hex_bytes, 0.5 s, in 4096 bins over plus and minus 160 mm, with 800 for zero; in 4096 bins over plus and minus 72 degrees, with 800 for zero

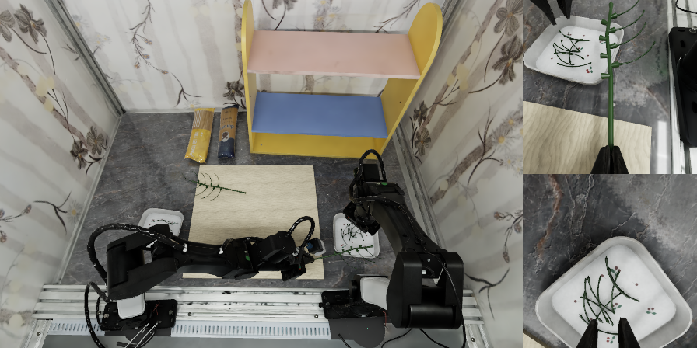R 278 828 349, 14 98 12, 70 -1 -71, 16. L 116 836 242, 79 60 15, 18 1 -98, 4. Camera 894, -2 84 54, 100 3 0

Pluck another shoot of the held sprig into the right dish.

7A150267F99F8863B6D1E7482C372C91B7F9727FFF
